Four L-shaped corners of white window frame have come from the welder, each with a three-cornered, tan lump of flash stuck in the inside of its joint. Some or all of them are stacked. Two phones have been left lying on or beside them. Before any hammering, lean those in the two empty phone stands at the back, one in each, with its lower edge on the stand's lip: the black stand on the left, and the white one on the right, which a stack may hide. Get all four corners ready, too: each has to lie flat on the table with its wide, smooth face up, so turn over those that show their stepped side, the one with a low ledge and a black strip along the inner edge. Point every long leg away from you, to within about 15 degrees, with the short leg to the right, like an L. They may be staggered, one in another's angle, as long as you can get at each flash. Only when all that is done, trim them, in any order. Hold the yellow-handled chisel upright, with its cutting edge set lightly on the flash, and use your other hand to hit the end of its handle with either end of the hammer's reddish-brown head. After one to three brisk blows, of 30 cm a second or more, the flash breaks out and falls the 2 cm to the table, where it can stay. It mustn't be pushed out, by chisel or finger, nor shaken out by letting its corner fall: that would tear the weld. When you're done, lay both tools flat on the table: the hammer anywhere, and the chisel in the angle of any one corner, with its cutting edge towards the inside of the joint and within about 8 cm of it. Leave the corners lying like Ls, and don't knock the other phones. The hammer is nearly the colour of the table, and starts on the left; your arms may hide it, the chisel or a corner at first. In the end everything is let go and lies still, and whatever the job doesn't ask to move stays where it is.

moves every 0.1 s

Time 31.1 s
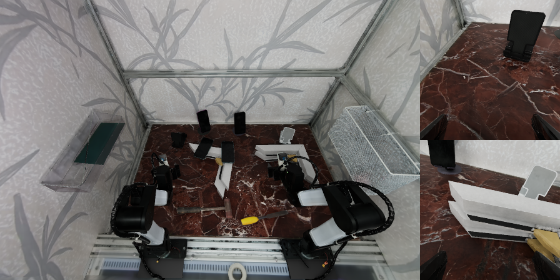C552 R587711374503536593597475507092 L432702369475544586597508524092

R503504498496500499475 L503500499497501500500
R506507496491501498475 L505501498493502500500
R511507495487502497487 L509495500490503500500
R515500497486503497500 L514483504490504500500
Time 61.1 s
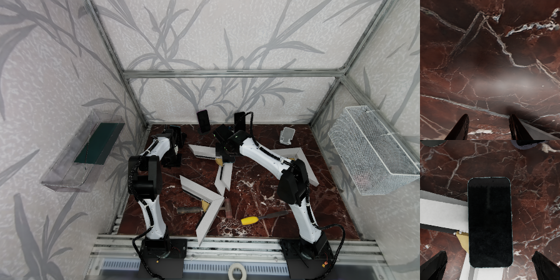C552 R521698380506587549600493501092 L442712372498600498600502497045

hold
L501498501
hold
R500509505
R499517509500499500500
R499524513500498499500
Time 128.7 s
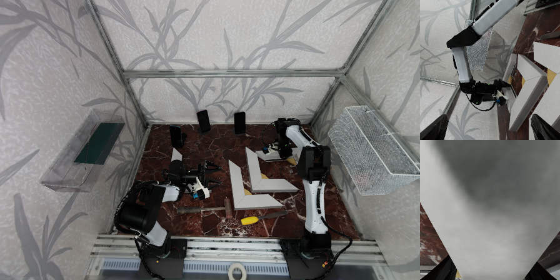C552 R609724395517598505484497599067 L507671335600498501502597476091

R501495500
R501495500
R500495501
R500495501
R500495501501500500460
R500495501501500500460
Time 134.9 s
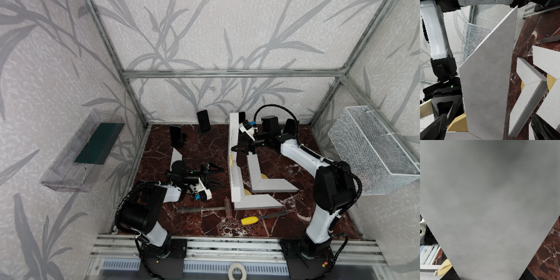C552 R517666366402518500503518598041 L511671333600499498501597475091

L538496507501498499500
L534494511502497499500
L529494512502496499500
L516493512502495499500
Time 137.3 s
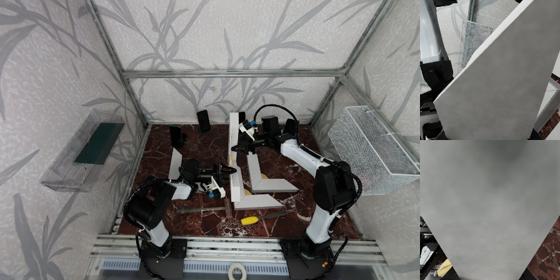C552 R517666367402519500504519598041 L523670335600498500502597476059

R502527506496505494534 L500464500522500491490
R501527506496504494534 L500464500521500491490
R501524505497504494523 L500464500521500491490
R500520503497502495500 L499468499517499492490
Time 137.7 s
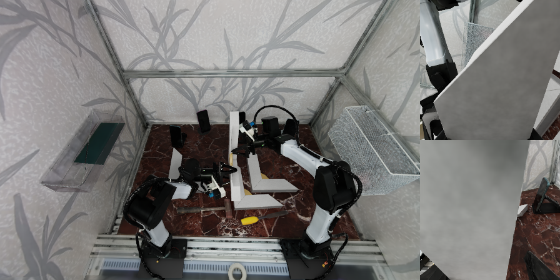C552 R517668367402520502506519598074 L523669335600497500503598481059

R500520503497502496500 L499470499516499492490
R500520503497502496500 L499470499516499492490
R507518503496502495500 L495472499516499492490
R514517502496502495500 L491473499516499492490
R523514503496502496500 L485475498516500493490
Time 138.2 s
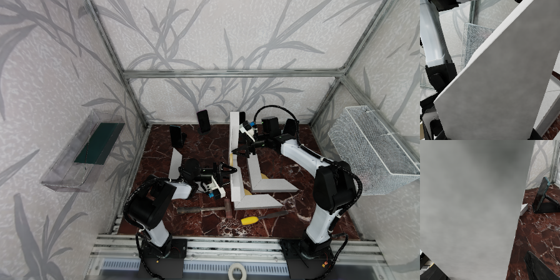C552 R519668367402522502506520598074 L523668335600496499504598481059

R529510503497502496500 L479477498516499492490
R523506502498501498500 L479482495511499496490
R512500501 L485494489501500501490
R503495500 L486502485493500506490
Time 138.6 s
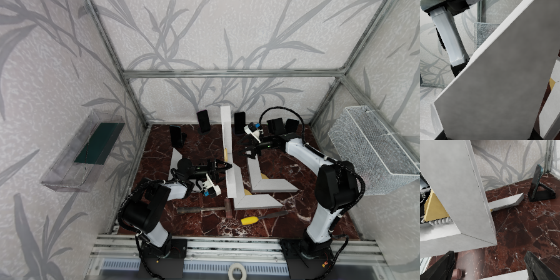C552 R525672367404526504510523597074 L517661336600491502509599494059

R501493501 L485507486489499508490
R500492502 L483511489486497510490
R499492502 L483514490484496511490
R499492502 L483516490483496512490
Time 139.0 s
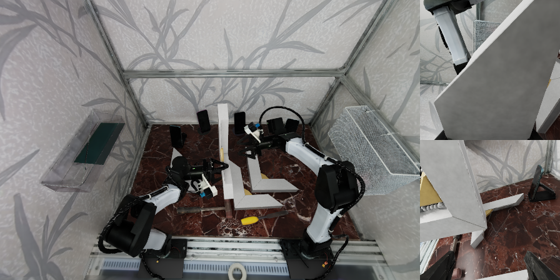C552 R525672367404526504510522597074 L513657333600497507504599491059

R500494501 L483518490483495512490
R500497501 L483518492482494512490
L484518493483494512490
R502504494500499498484 L484515495483494512490
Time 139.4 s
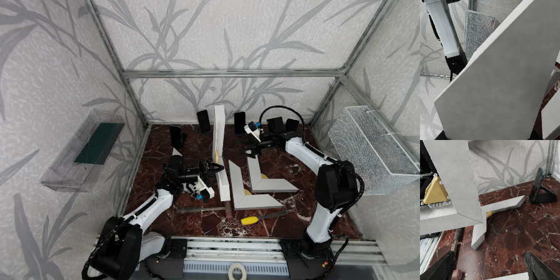C552 R525671367403525503508522597071 L508657332599508514495598480059

R503507489501498495484 L484510496484494512490
R506515479503497488491 L484508496485493512490
R508522471505496482500 L484508494485493512490
R512532458508495472500 L483511495483492514490
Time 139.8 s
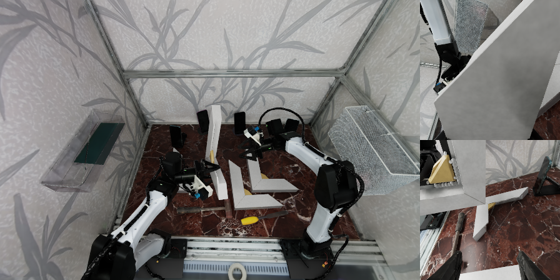C552 R527676363406533500507520598058 L504657332595521521486594469059

R516538447511493465500 L482513497482490516490
R518540435513491460500 L480516500481487519490
R522545431512491458500 L478518502480485521490
R525549432512491457500 L476522505478482524490
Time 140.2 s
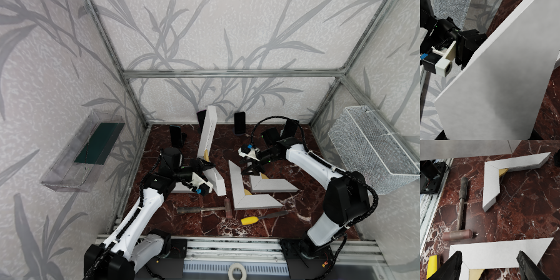C552 R531687345422562496501507600058 L500657335586541531476586454059

R528551434512491457500 L476524508476481526490
R529549437512491457500 L478529511474480526490
R530547439513492458500 L480533510472479526490
R529544441512493460500 L481534509471478526490
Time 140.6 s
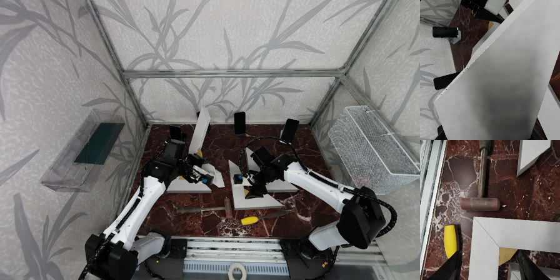C552 R537700323450587494485498599058 L495662342564567536467567434059

R529542443511495462500 L482531510471477525490
R526536452510497467500 L483532514471476525490
R524531459509498472500 L484534515471475525490
R524523472508501477500 L487541520471475525490
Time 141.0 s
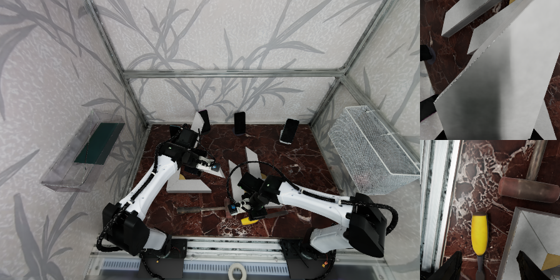C552 R541709305477597496472497596058 L494669352538588529469542415059

R523518481508502481500 L489546523471474525490
R521512492507504486500 L493552530473476524490
R520510497505504489500 L496556535475477523490
R518508500504504492500 L496556526478481520490
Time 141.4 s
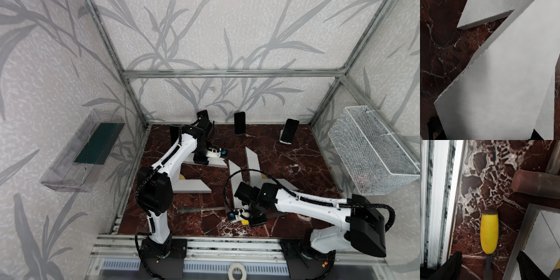C552 R543711302485599500472496596058 L495685370514598516481518403059

R517507500503503493500 L494555515481484517490
R517507499502502493500 L491549496484488513490
R516506499502502493500 L490544487487492510490
R513504499502501495500 L491537483490494507490
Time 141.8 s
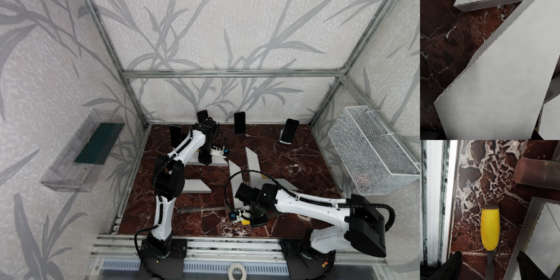C552 R546712302489599501473496596058 L495698377505599509489509401059

R508502499502501497500 L493537483491495506490
R504500500 L493533482491496506490
R501498500 L493526483491496505490
R499498500 L493521482491497505490
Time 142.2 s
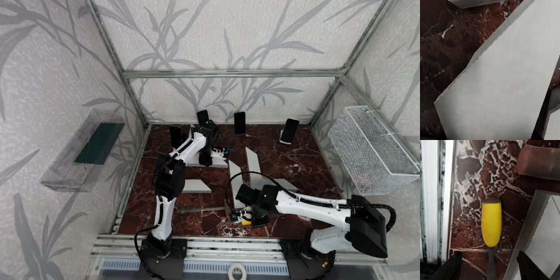C552 R548712302492600503474495596058 L496701377505599510490510401059

L492519481490497505490
L491519480490497506490
L491519479489497506490
L492518480490497505490
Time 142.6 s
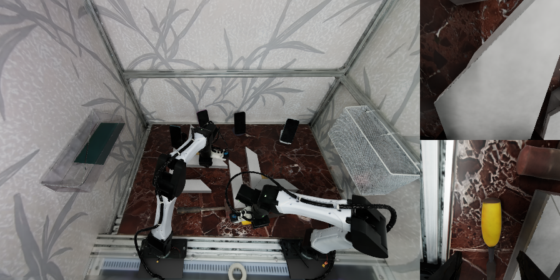C552 R548712302491600503474495596058 L495704376503600507491507401059

L493513484492498504490
L495505490495499503490
L498499496
L500498499
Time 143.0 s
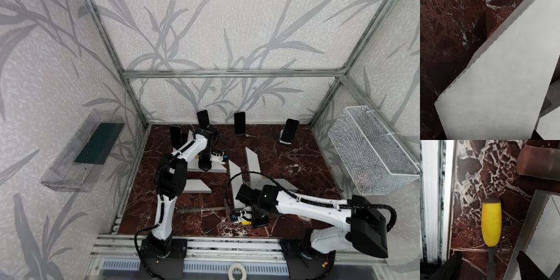C552 R547712302491600503474495596058 L493707372499600501492501400059

L501498501
L501498502
L501498503
L501498503
L501498503
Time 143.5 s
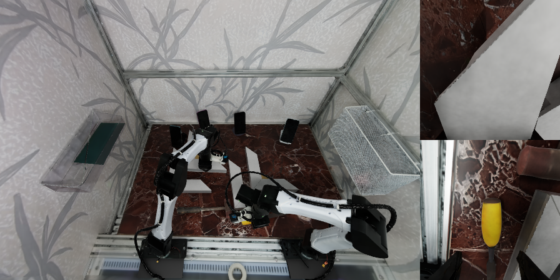C552 R547712302491600503474495596058 L493707372499600500492500400059

L501498502
L500498502
L500499501
hold
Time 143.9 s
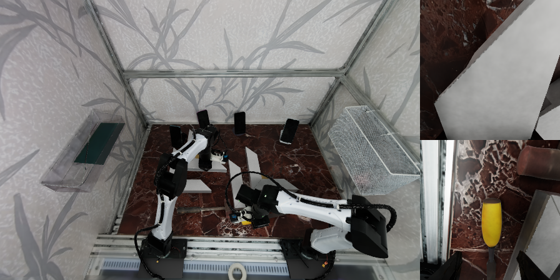C552 R547712302491600503474495596058 L494707372499600501492501400059

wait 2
L500506500
L500512501
L500518501
L499524500
L498528498498500500490
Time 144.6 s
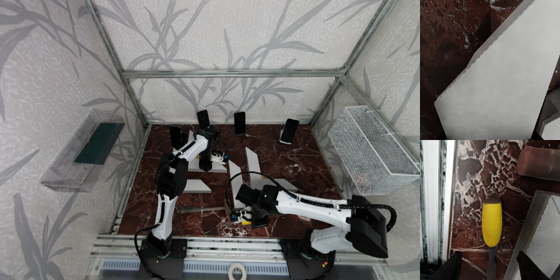C552 R547712302491600503474495596058 L494710373500600502492501400059

L499528499
L499526500
L500524500
L499521495497499499490
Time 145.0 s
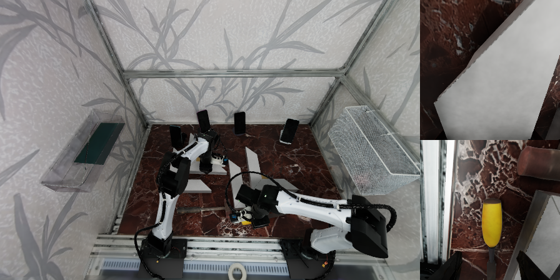C552 R547712302491600503474495596058 L494716373499600501492501400059

L500520491495500499490
L500520487493500498490
L500520483492500498490
L499518483492499498490
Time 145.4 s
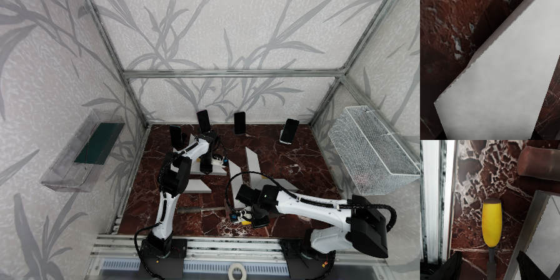C552 R547712302491600503474495596058 L494719374499600501492501400059

L500516482491500498490
L499515482491500498533
L499515481491500498533
L499515482491500498522
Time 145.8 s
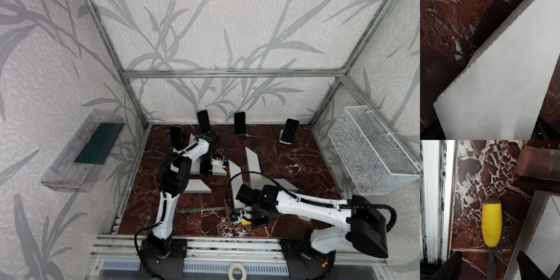C552 R547712302491600503474495596058 L494719373500600500492500400090

L500515482491500499500
L500512486493500499500
L499509489495500499500
L500505493497500499500
L499501497499500500500
L499497501501500500500
L499493504503500500500
L499483504
L499473503
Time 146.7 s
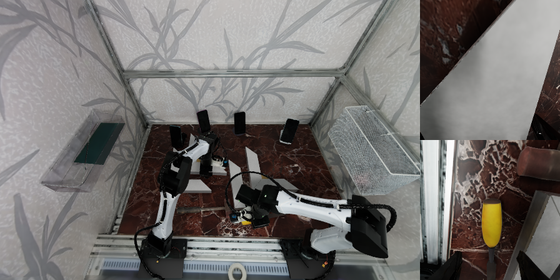C552 R547712302491600503474495596058 L494720372500600498492498400091

L499459503
L500445505504500499500
L500442492506499494500
L499445475506498489500
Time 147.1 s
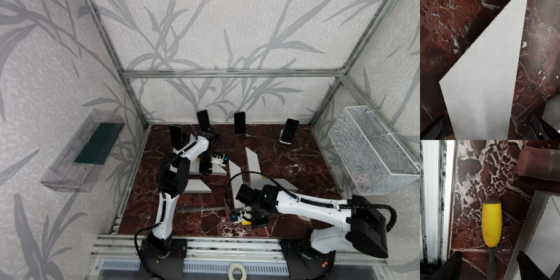C552 R547712302491600503474495596058 L494712370501600497492497400091

L499459456506498484500
L503475451507497480500
L505489446507496477500
L507494445507495475500
